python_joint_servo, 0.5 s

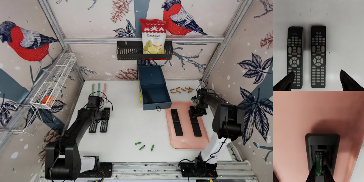R joints -10 109 74 -53 0 -9, 342 -369 36, 3 1 -100, -5 -100 -1, 16. L joints -1 75 49 -37 0 -1, 309 297 108, 45 0 -89, 0 -100 0, 80. Camera -116 53 880, 64 1 -77, 0 -100 -1
right.servo_j([-0.178, 1.897, 1.293, -0.926, 0.000, -0.149])
right.gripper.move(0.016)
left.servo_j([-0.026, 1.303, 0.856, -0.640, 0.002, -0.022])
left.gripper.move(0.080)

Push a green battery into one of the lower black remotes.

right.servo_j([-0.176, 1.884, 1.355, -1.011, 0.004, -0.141])
right.gripper.move(0.015)
